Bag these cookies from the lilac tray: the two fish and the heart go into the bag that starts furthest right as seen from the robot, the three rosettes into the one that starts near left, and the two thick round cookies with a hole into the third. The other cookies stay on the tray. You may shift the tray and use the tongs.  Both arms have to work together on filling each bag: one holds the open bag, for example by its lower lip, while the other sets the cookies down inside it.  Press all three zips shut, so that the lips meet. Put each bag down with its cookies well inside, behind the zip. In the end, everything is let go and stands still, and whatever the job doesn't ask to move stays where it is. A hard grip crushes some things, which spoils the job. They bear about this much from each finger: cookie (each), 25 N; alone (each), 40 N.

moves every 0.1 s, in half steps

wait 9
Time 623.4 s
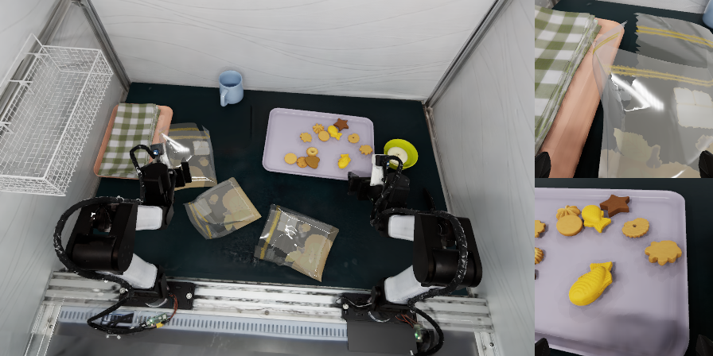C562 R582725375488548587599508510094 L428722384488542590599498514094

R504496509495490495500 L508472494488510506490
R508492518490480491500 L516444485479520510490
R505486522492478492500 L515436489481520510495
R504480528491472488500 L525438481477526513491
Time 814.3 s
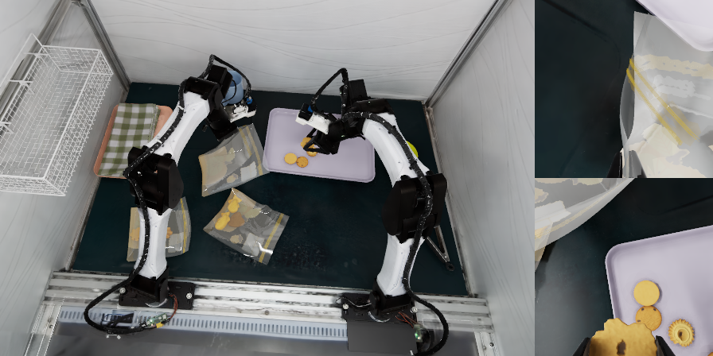C562 R533696384438577514527504596040 L477709399520597516548504412004

R459456446501484504500 L553516492498538489497
R465464447501486504500 L550512489498536491497
R471472448499488504500 L545512490498532491497
R469476446499488504500 L547512490498532491497
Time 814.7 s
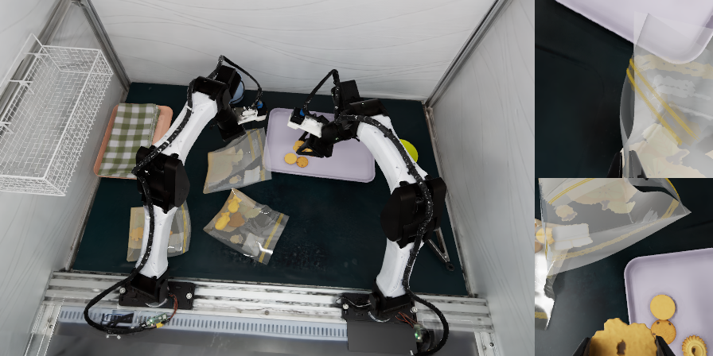C562 R527693379437577511521503598040 L484710398526596512533503406004

R476478453499490504500 L538514488495524493497
R479480458499492504500 L531514489495522493497
R484480462499494504500 L527512490495520493497
R484482463499494504500 L527512492497520493497
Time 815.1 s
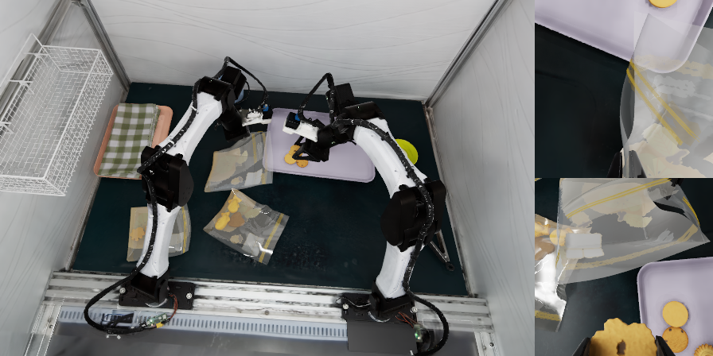C562 R524693375436577508517504598040 L488710397528595509524502403004

R481480465499492504500 L529514490495518495497
R481478467501494504500 L529514490495518495497
R483478465501494504500 L529514490495516495497
R483478465501494504500 L525514489495516495497
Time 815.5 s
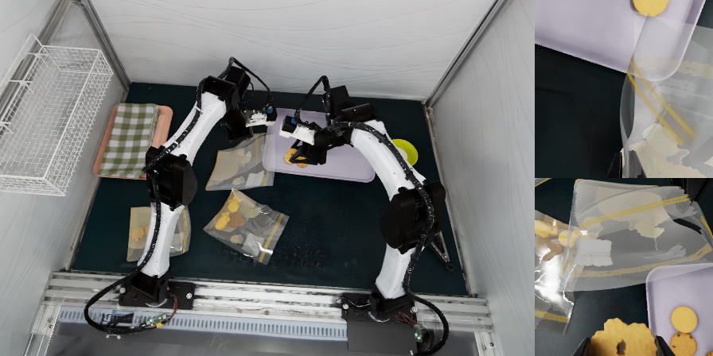C562 R522693373436577506515505599040 L491710396529595507518502402004

R486478472501494504500 L521512490495512495497
R491480477 L516510493497510495497
R494482480 L512512494495508495497
R496482483 L510512494495506495497
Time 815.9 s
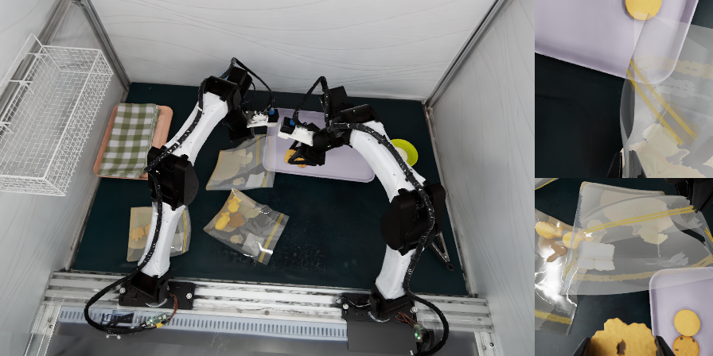C562 R521692371436576505514504599040 L492710396530595506514502401004

R496482481 L509512496497504495497
R496482481 L509512496497504497497
R496484483 L507512497
R497488487 L507512497
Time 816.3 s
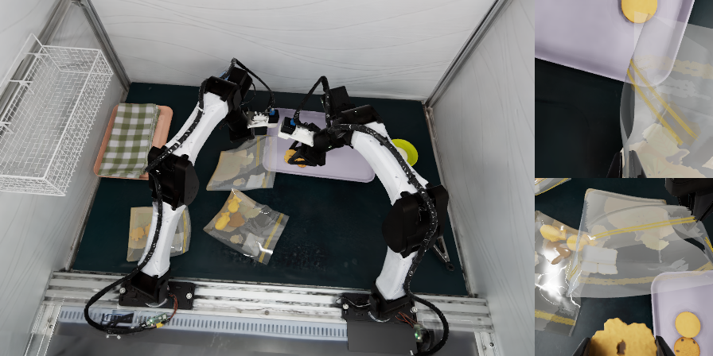C562 R521690370434575506513503599040 L493711395531595504513500401004

R498496491 L504508499
R501504496 L502502498
R500506498
R500504498
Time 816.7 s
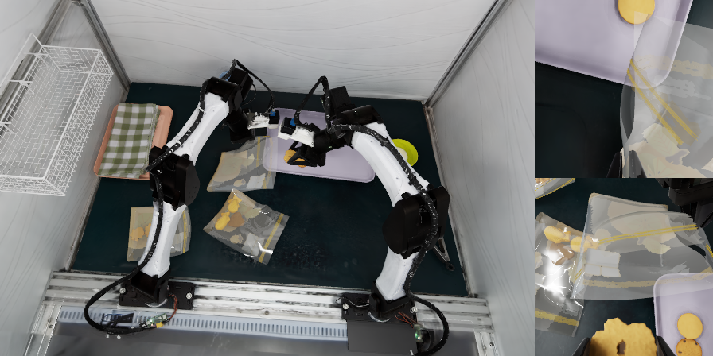C562 R521690369434575505512504599040 L493712395532595504512500401004

hold
hold
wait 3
R479522503
R455540506
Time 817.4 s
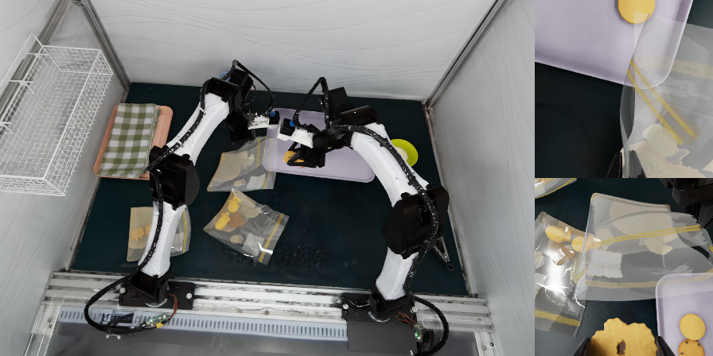C562 R520690369434575505512504599040 L493712395532595504512500401004

R440554511
R432562519502504502500
R435570532500506500500
R445570535500508500500
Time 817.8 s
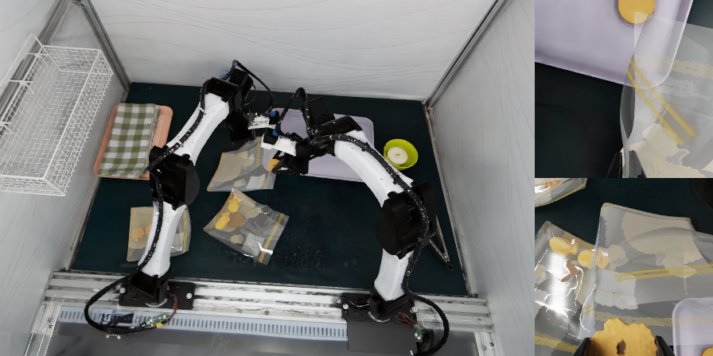C562 R509698366433574501508506599040 L493712395532595504512500401004

R451562536502510498500
R460554530504510499500
R471542530505508497500
R475540529503508497500
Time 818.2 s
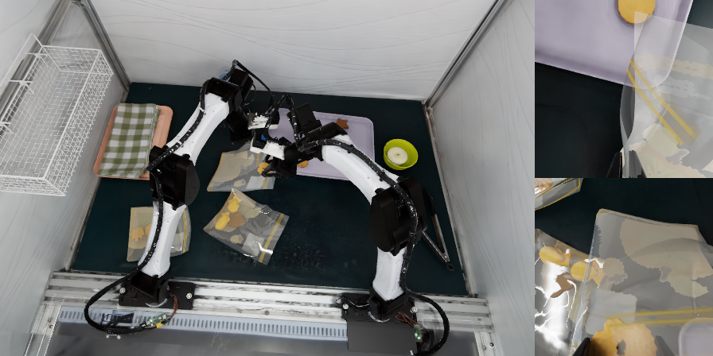C562 R502704367432573501508507599040 L493712395532595504512500401004

R479540528503508497500
R480536526503508497500
R482534525505508497500
R484536523503506497500
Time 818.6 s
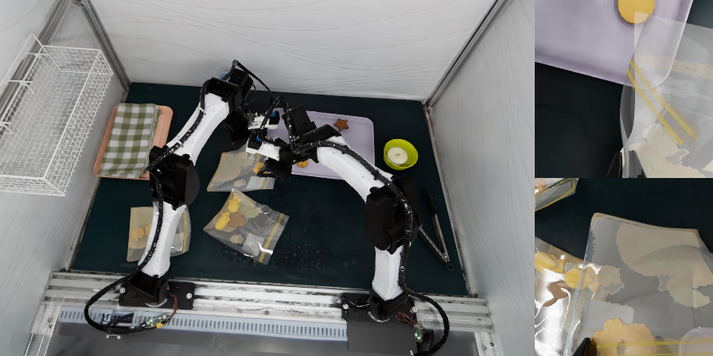C562 R499706368432573502509505599040 L493712395532595503512500401004

R489536520501506496500
R490536518501506496500
R488536518501506496500
R488536516501506496500
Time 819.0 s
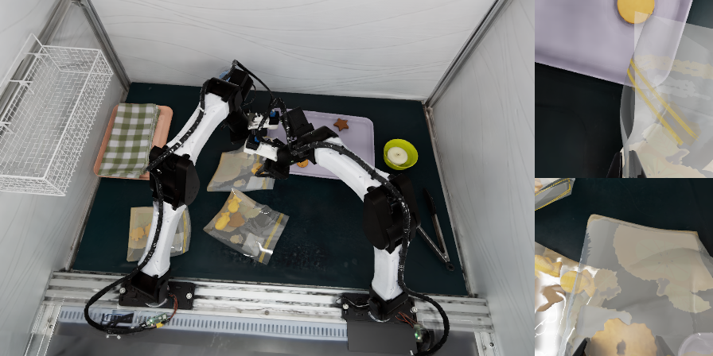C562 R498707369432573503510505599040 L493712395532595503512500401004

R491534514499506496514
R495532513499506494514
R495532511497504493509 L502498502
R496532507495504495500 L500496508
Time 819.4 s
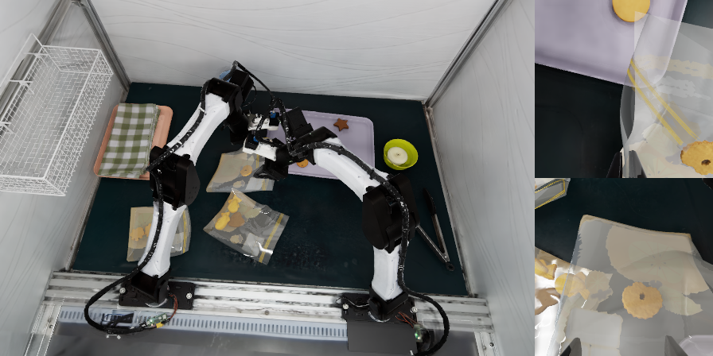C562 R497708370432573505511503599052 L493713394531595502511499401004

R496530507495504495500 L500496508
R497524505497502495500 L500496508
R499510504 L501496506
R501496506 L499496504
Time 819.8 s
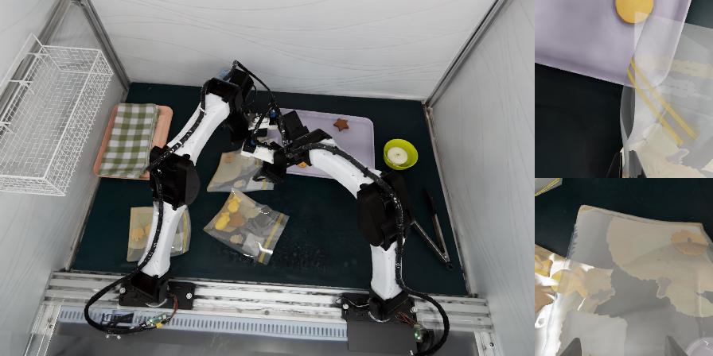C562 R497712369434575503511506599052 L493713395531595503512499401004

R502490509 L499496504
R501490506 L500496502
R501490506
R501490506
R501492506
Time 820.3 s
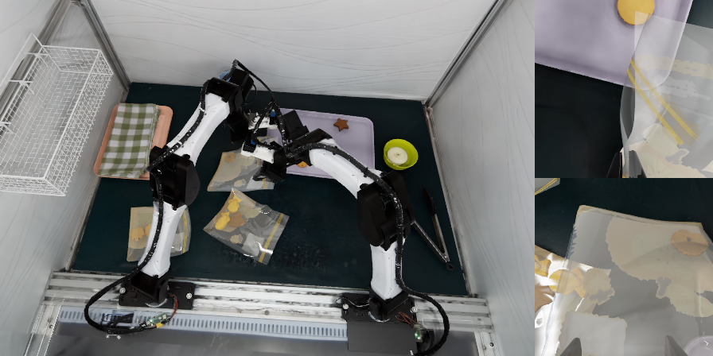C562 R497712370434575504512505599052 L493712395532595504512500401004

R501492504
R502494502
R502496500
R500496500
hold
hold
hold
R500496500
hold
hold
hold
R498496500
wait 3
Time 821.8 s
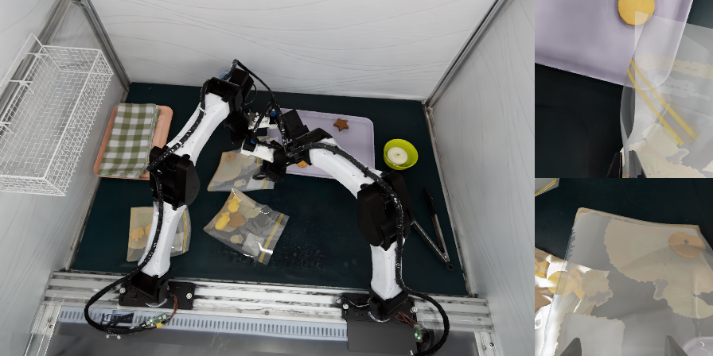C562 R497711370434575504512505599052 L493712395532595504512500401004

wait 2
R521478499
R543456500
R541456499
R551440499
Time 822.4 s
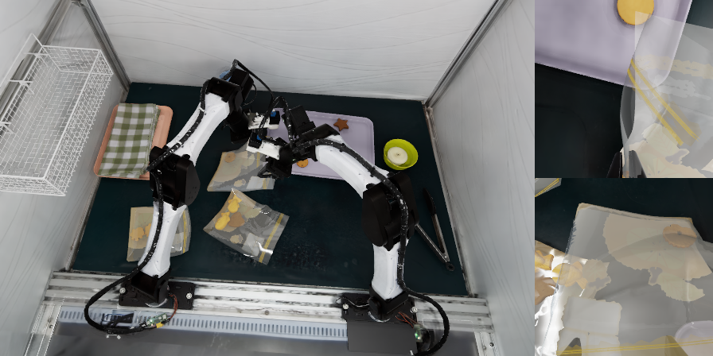C562 R501708371434575504513506599052 L493712395532595504512500401004

R555436494
R553446492
R561446493500498500500
R569448495500500500500
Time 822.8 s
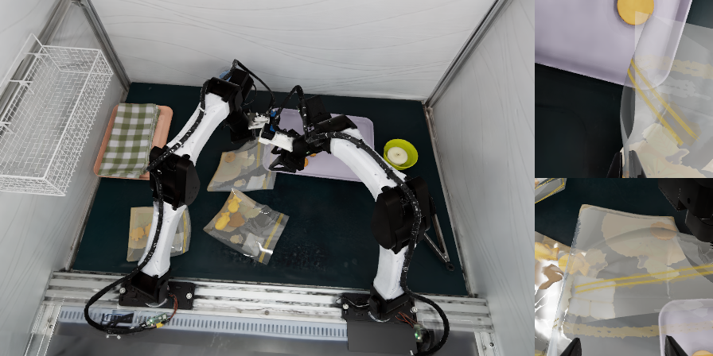C562 R508700372433574505513505599052 L493712395532595504512500401004

R567454495
R564466508500514498500 L486482497507494487497
R558480523499528496500 L471462493516490475497
R555496537499542496500 L461440489523486462497
